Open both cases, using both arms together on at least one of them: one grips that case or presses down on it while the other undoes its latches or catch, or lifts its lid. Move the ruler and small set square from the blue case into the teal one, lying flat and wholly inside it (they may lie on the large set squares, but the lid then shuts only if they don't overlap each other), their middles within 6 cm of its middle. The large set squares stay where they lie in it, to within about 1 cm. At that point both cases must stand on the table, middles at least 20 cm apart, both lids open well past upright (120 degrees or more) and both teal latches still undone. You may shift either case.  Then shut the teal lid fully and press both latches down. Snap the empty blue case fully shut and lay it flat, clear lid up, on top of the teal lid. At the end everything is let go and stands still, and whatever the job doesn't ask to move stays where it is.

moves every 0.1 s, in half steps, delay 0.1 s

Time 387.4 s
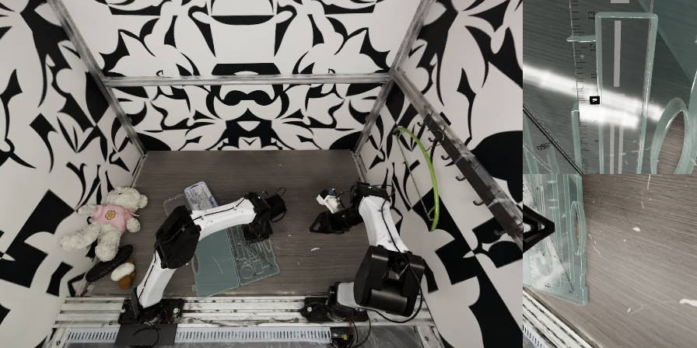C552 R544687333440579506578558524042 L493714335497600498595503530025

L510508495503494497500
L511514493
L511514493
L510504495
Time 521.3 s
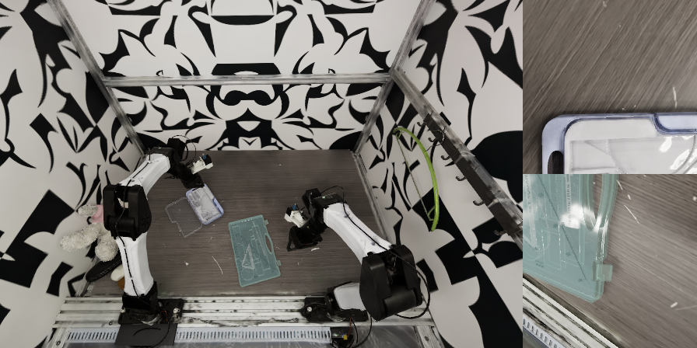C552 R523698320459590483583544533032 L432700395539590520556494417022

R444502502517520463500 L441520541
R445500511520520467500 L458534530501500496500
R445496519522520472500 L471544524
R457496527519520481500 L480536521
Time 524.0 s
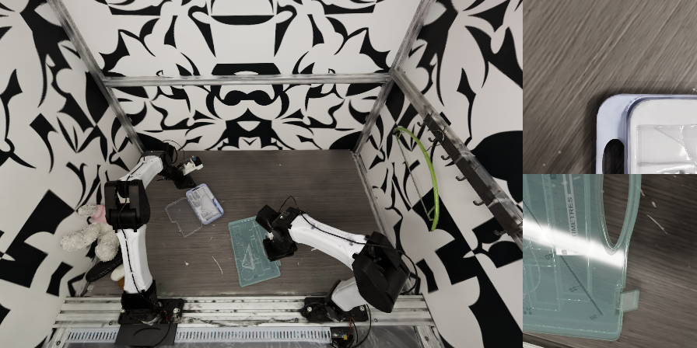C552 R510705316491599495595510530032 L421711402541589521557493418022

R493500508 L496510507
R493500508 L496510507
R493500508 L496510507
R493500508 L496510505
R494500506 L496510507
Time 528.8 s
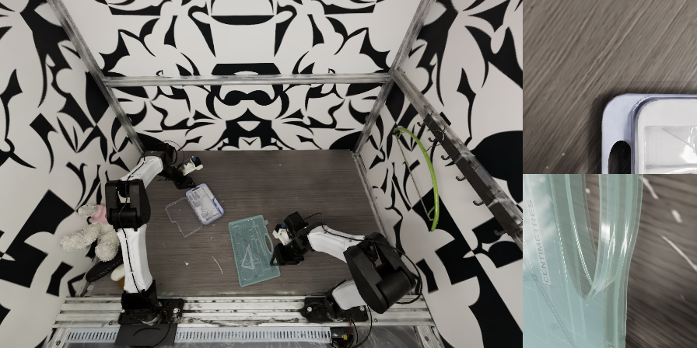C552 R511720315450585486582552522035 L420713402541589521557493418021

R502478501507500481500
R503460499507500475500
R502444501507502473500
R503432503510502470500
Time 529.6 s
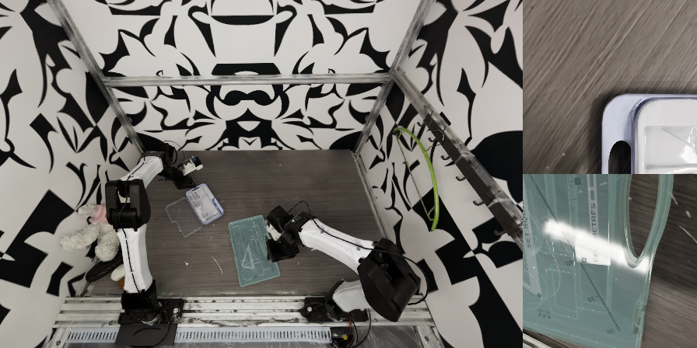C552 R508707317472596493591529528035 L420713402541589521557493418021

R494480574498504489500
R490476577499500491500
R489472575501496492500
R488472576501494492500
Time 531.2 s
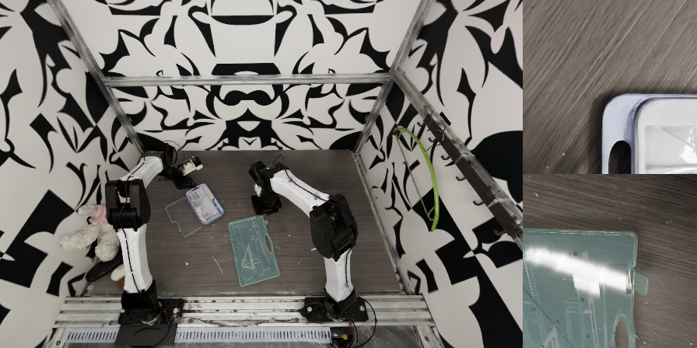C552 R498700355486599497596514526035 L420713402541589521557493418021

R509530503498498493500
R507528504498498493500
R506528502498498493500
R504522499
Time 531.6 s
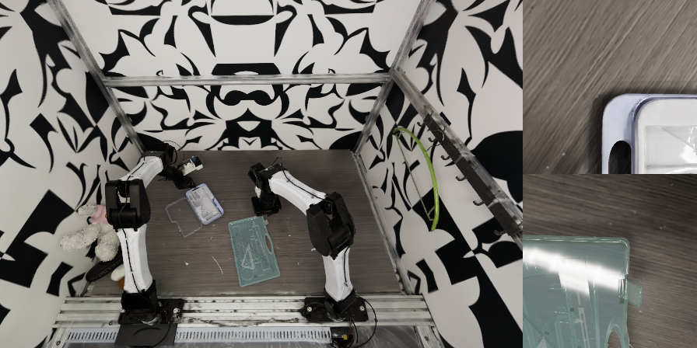C552 R499703356489599497596512526035 L420713402541589521557493418021

R503514499
R503510497
R502510494
R502510494
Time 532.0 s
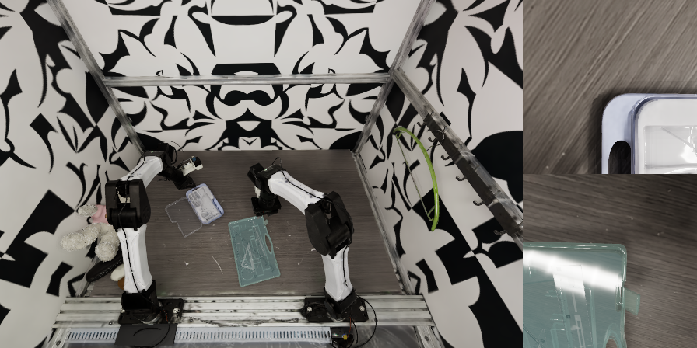C552 R499704356490599498596510526035 L420713402541589521557493418021

R502510494
R502510494
R504510495
R504510495
R501508496
R501506498
R501504498
R501504498
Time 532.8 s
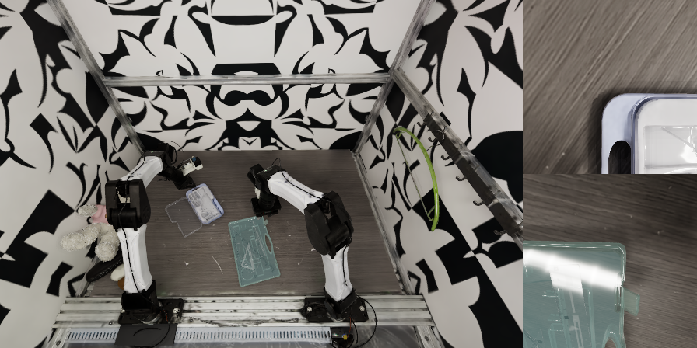C552 R499705356490599497596510526035 L420713402541589521557493418021

hold
hold
hold
hold
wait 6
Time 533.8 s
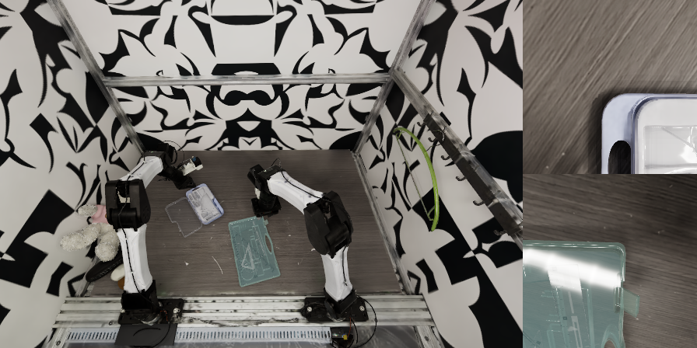C552 R499705356491600497596510526035 L420713402541589521557493418021

R498516499500500500494
R497534501500500500494
R497546501500500500494
R497546503
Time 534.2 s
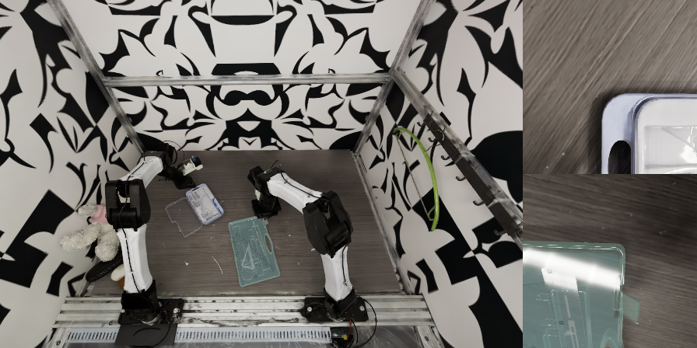C552 R499709355491600496596510527029 L420713402541589521557493418021

R494536506
R492524510505500504500
R492518510505500504500
R495514509
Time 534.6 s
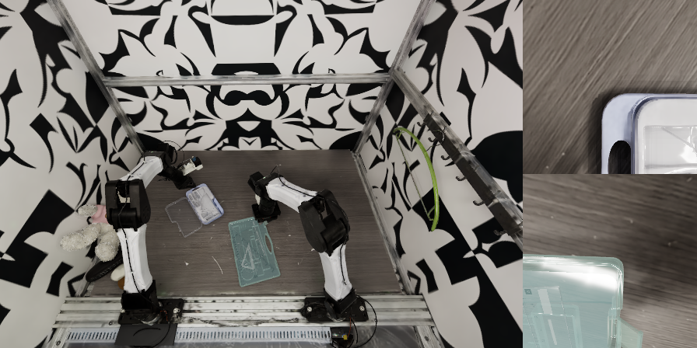C552 R500715355492600495596509527027 L420713402541589521557493418021

R498514506
R501514504
R502514505502502501506
R504512506500502500506
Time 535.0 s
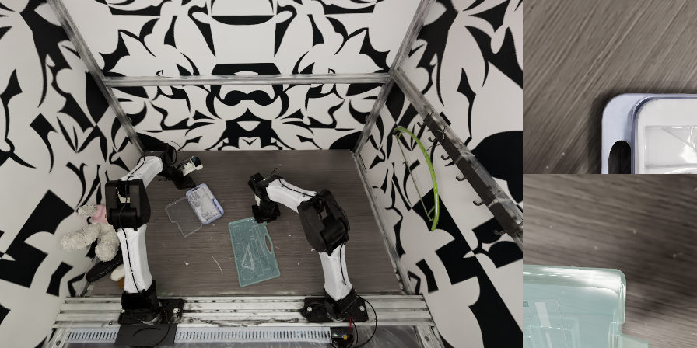C552 R499717355491599497596510527028 L420713402541589521557493418021

R511520498496502499500
R518526491492502497500
R524534487487502502500
R531546479483502507500
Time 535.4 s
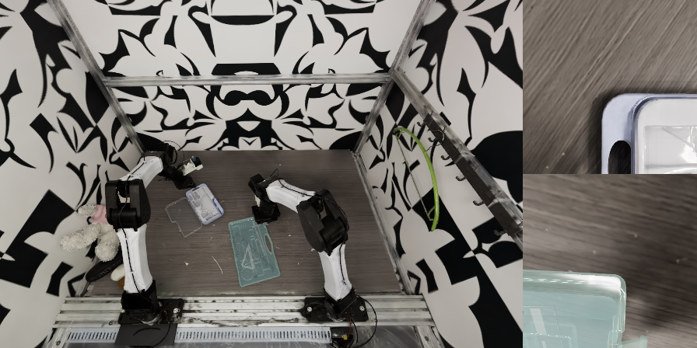C552 R499718355490599496596511527032 L420713402541589521557493418021

R534554474479502512500
R540564469475504512500
R545566469473504512500
R547570468473502510500
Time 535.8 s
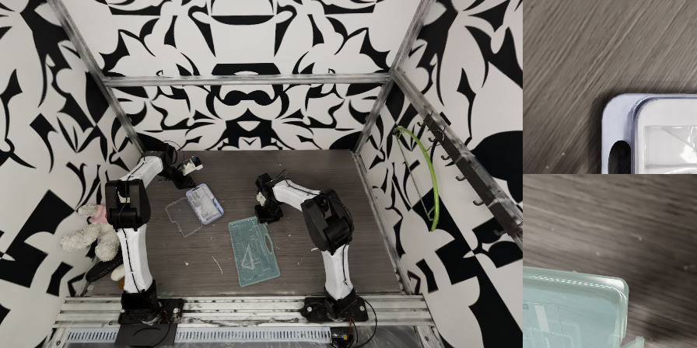C552 R499719355475597492593526526032 L420713402541589521557493418021

R550576464474502508500
R555580464475502504500
R553580463477502499494
R552578465477502492494
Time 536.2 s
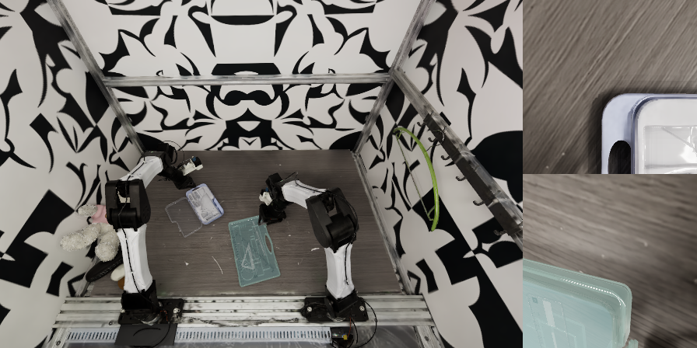C552 R499719355457589487586545524032 L420713402541589521557493418021

R554578466481502483488
R555578464480502478488
R555578464482502473488
R556578466483502469488
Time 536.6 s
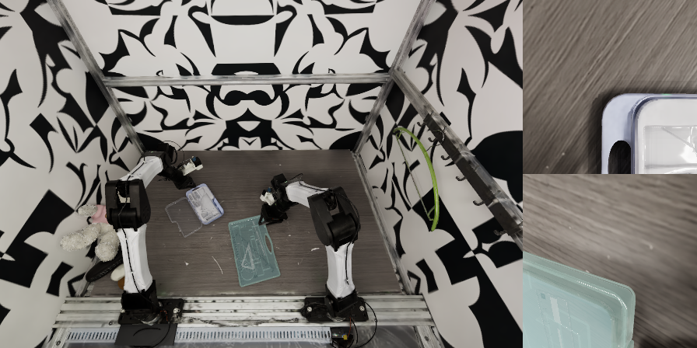C552 R499720355449584485581554523028 L420713402541589521557493418021

R558578467484502467494
R560578468485502465494
R560578468485502465494
R560578468485504465504
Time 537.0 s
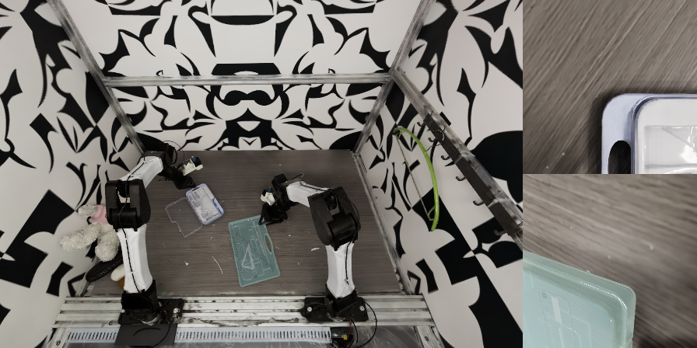C552 R499720355448584485581555523027 L420713402541589521557493418021

R560578468485502465500
R549564475487502470514
R536548483491502476509
R525530489496502480500
R515514499502502482500
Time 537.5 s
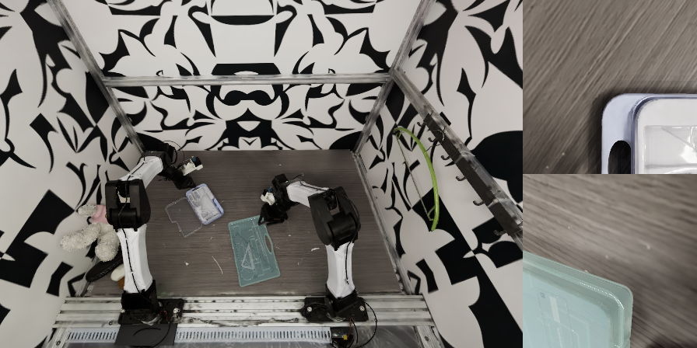C552 R499720355448584485581555522036 L420713402541589521557493418021

R510496501505502479500
R504478506508502475500
R504458506509504467500
R507438504510504465500
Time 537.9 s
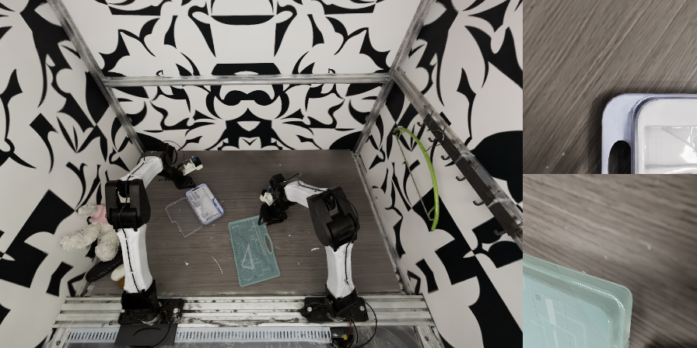C552 R499720355456589486585546525035 L420713402541589521557493418021

R507424504512506464500
R510410508514506467500
R537410504513510487505
R564416499510514508505
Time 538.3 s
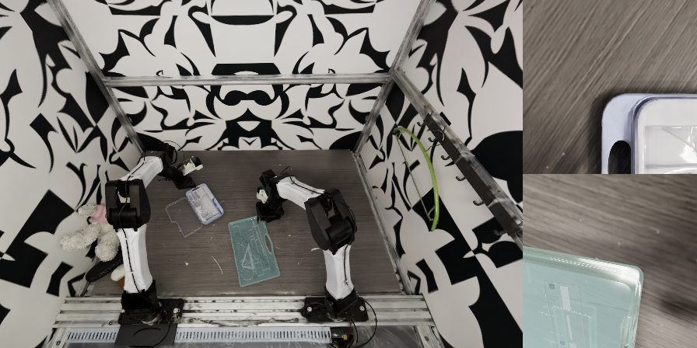C552 R498712356471595490591531529037 L420713402541589521557493418021

R571430491509514518500
R577436491508514526500
R567438489509508535500
R550442490509504535500
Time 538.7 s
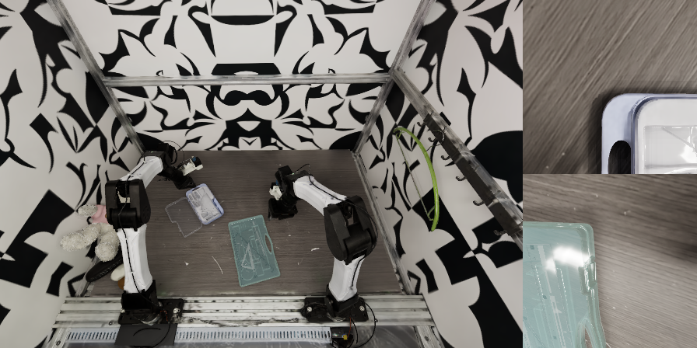C552 R513705353464593494591536520039 L420713402541589521557493418021

R547436493512502538500
R546436497514502539500
R543438492513500536500
R525448494511500529500
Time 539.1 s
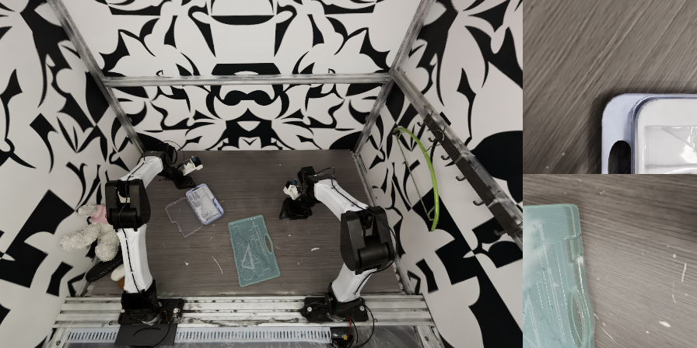C552 R523700353451587500586549517039 L420713402541589521557493418021

R516452491511498525500
R513458486509496524500
R519458488509498524500
R520458490507500522500
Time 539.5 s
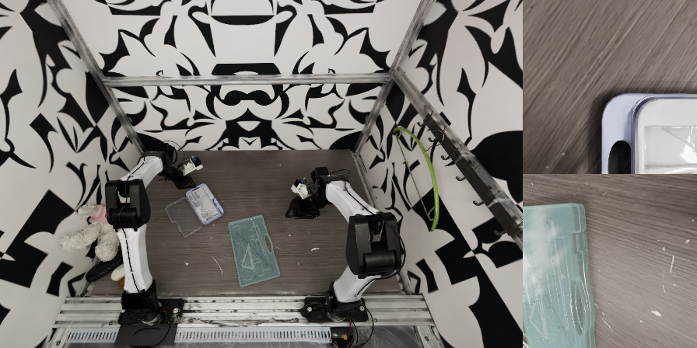C552 R526697352444583502582555519039 L420713402541589521557493418021

R514460490508500520500
R508462490507500517500
R506462489507500515500
R510462491507500515500
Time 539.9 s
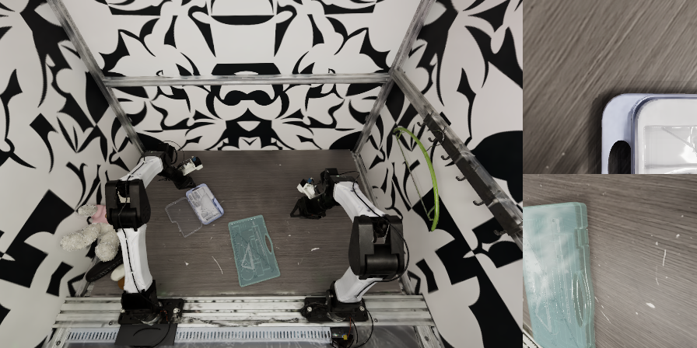C552 R530695352440580504579559519039 L420713402541589521557493418021

R510464491507500515500
R505466491506500515500
R499470491504500512500
R494472492505500510500
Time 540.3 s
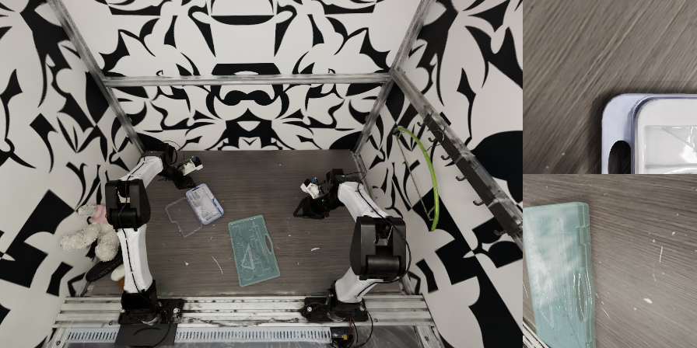C552 R532694351437578505577561519039 L420713402541589521557493418021

R496472494506500508500
R496474494506502508500
R495472496506502508500
R495472496506502508500
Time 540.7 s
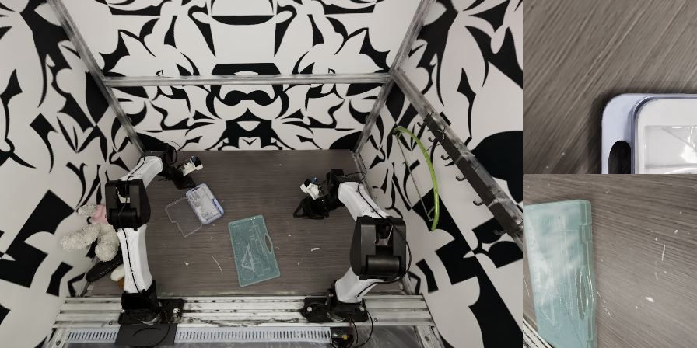C552 R532694351437577504576562520039 L420713402541589521557493418021

R496472499506502508500
R496472499506502508500
R496472499506502508500
R496472499506502508500
R496472499506502508500
R496476499504502506500
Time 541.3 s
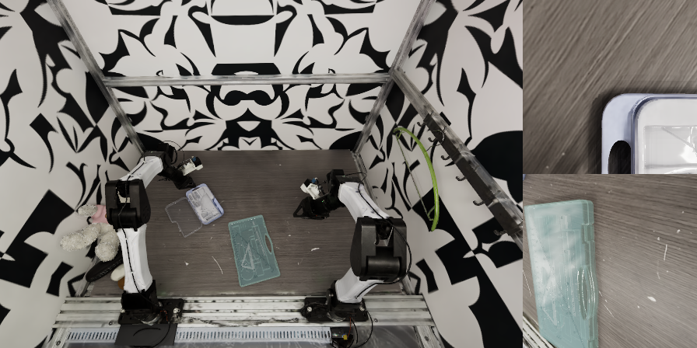C552 R532693351436576505576562520039 L420713402541589521557493418021

R496484499
R498492499
hold
hold
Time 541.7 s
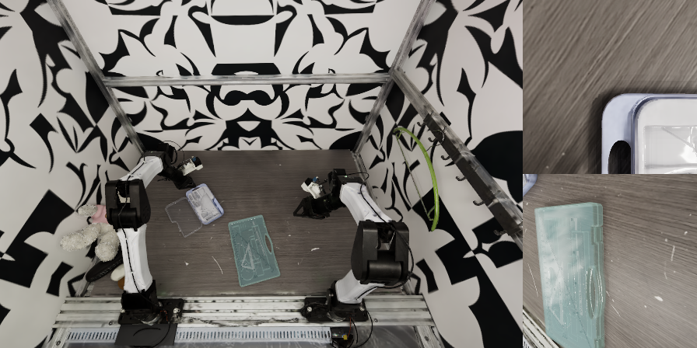C552 R532690350434575506575563520039 L420713402541589521557493418021

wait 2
L500510500
L499516502
L497522501
L498522499
L498528499
L497534497496498501500
L497538497
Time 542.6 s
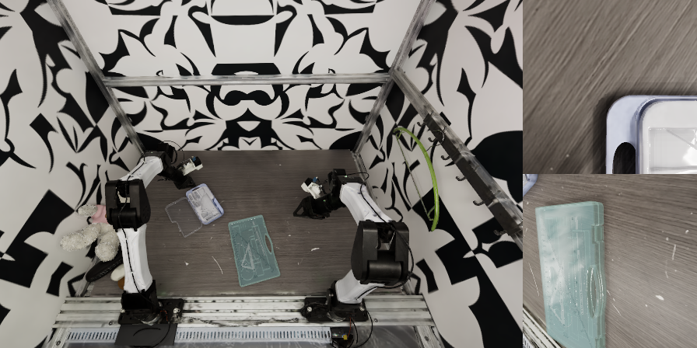C552 R532690350434575506574564520039 L420713403541588523557494418021

L496544494
L496544492
L496540492
L498536495
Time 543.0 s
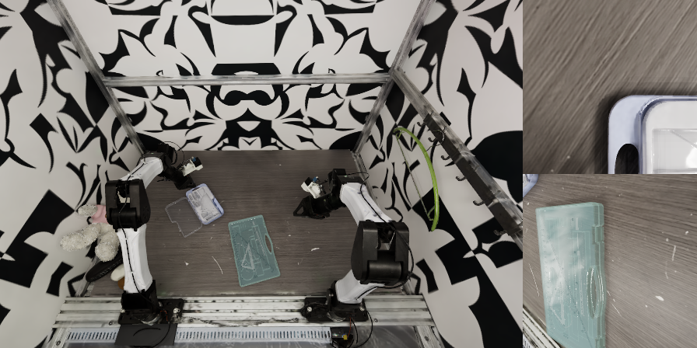C552 R532690350434575506574564521039 L420714403541588523557495418021

L499534496
L498534493
L498534493
L498536493494498500500
L498536493
L498534493494500500500
L498534493494500500500
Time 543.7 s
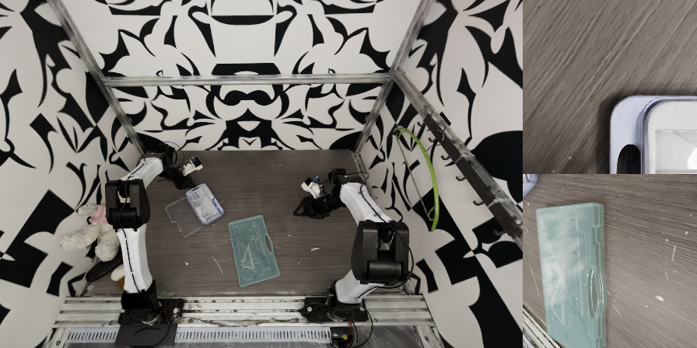C552 R532690350434575506574564520039 L420714404541588524557495418021

L498534493494500500500
L500534494494500500500
L500534494494500500500
L500534494494500500500
L500534494494500500500
L500534494494500500500
L500530494494500500500
L500520494
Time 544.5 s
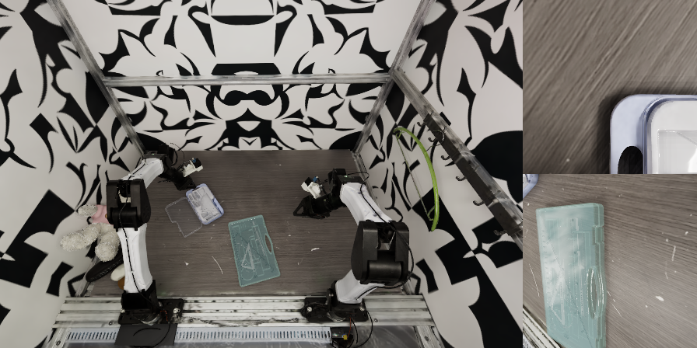C552 R532690350434575506574564520039 L419717403541589522557493418021

L499508496
hold
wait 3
L501504498
L501510498
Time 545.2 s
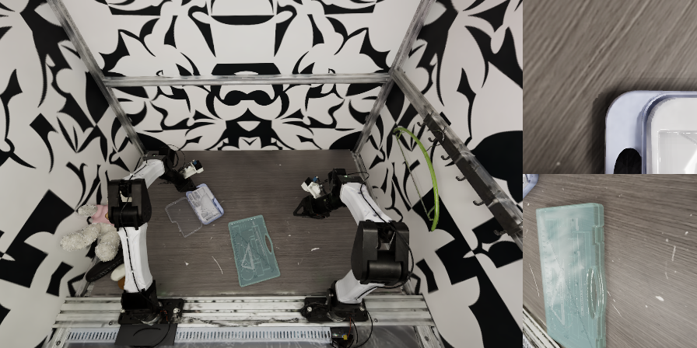C552 R532690350434575506574564520039 L419719402541589521557492419021

L499512497
L499514502
L499512502
L499508504
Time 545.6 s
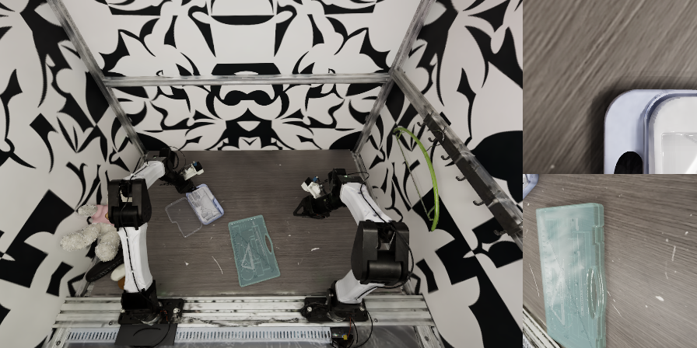C552 R532690350434575506574564520039 L419720402541589521557493418021

L501506503
L499504502
L499504502
L499504502
L499504502
L499504502
hold
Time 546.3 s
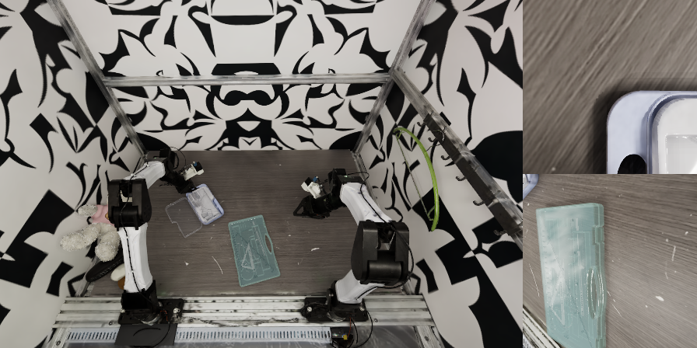C552 R532690350434575506574564520039 L419721402541589521557493418021

hold
hold
hold
L499498502500498500479
L500498500500498500479
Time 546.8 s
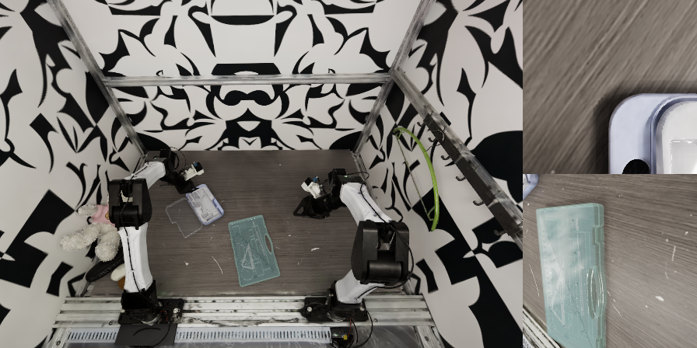C552 R532690350434575506574564520039 L420722402541589521557492419009

L500498500500498500492
L500498500500500500493
L500498500500500500493
L500498500500498500493
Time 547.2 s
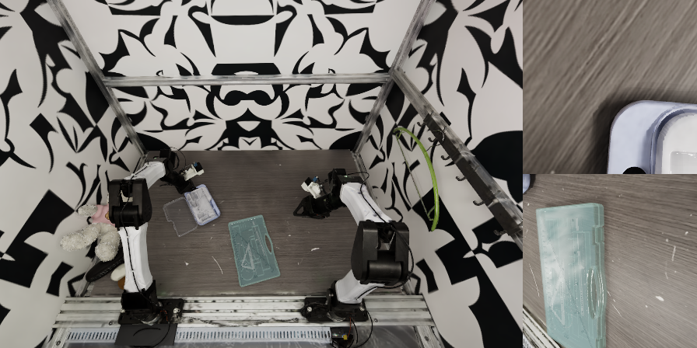C552 R532690350434575506574564520039 L419722402541589521557493418007

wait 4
L504450499502500501493
L509404499
L532398481506504502493
L554402466508506501493
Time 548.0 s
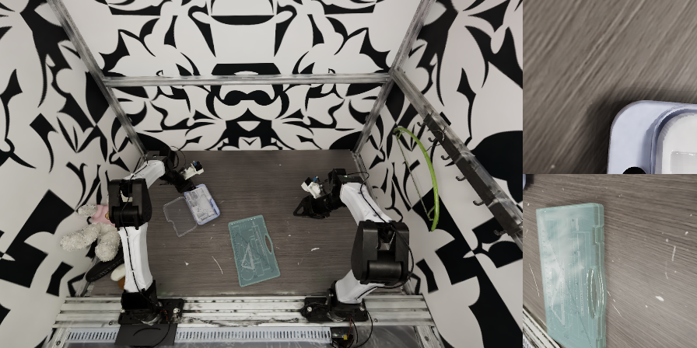C552 R532690350434575506574564520039 L419719403541589520557492418007

L570418444508508501493
L564438454506508500493
L565454459506506500493
L562466462508504501493
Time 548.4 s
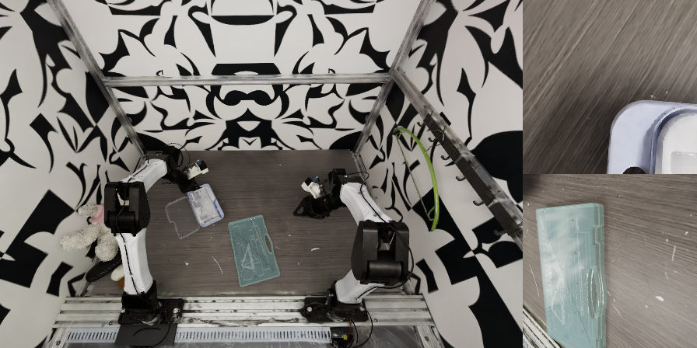C552 R532690350434575506574564520039 L428711395542589519553492416007

L564470454508504501493
L573464453510504501493
L578458459513506500493
L572458462513504498493
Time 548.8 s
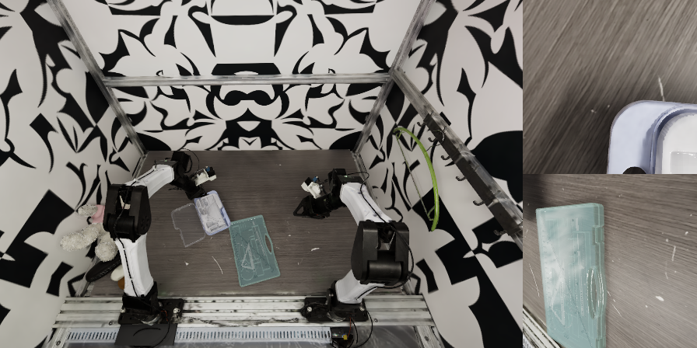C552 R532690350434575506574564520039 L437712387542590515551491414007

L571462461513504498493
L571464459511504498493
L571466461511504498493
L573466460511504498493
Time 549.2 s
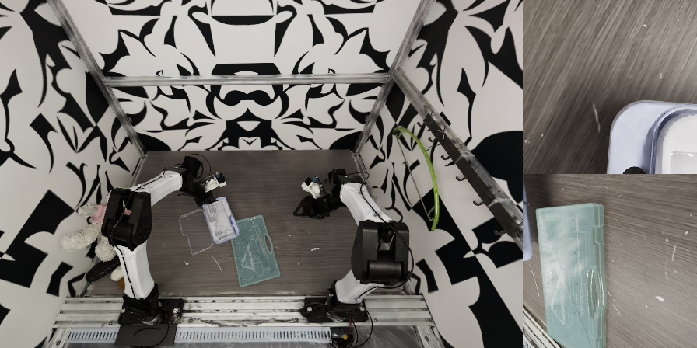C552 R532690350434575506574564520039 L448712378542590514547492412007

L574466458511502498493
L569466458511502498493
L571464459512502496493
L571466459512502496493
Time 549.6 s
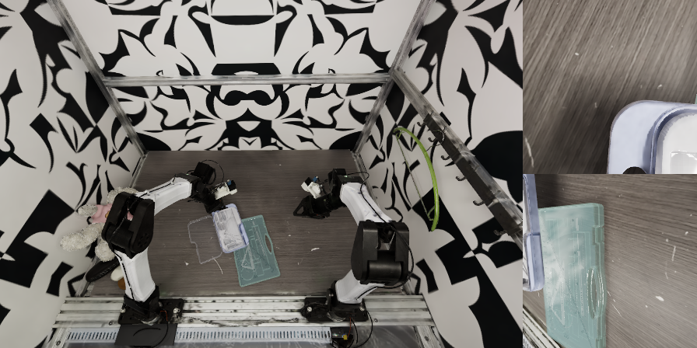C552 R532690350434575506574564520039 L459712370542590512543492410007

L569466460512502496493
L571466459512502496493
L574466458512502496493
L571468459511502493493
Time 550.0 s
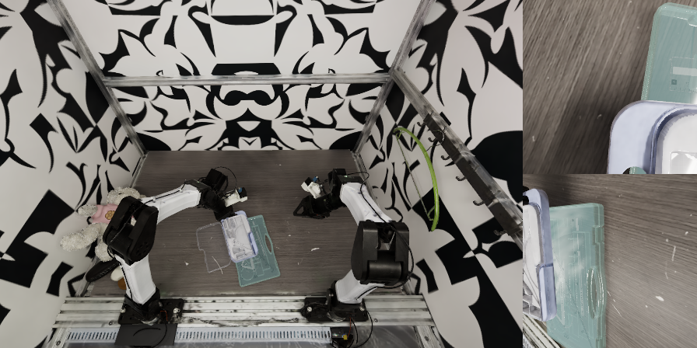C552 R532690350434575506574564520039 L470712362542590511539493408007

L561490464508500496493
L551514469505500498493
L539522478
L527524488
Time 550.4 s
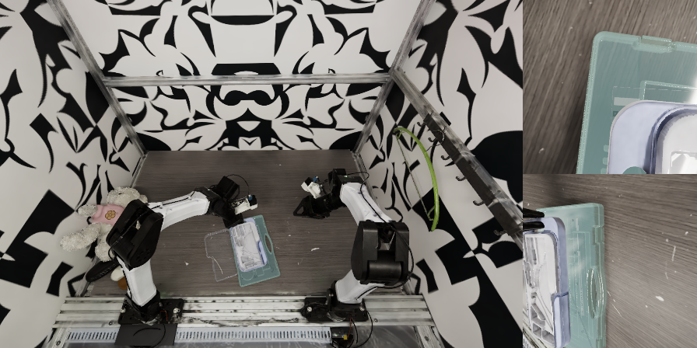C552 R532690350434575506574564520039 L479713355542590510537493407007

L515526499
L509514505
L509504505
L508502503
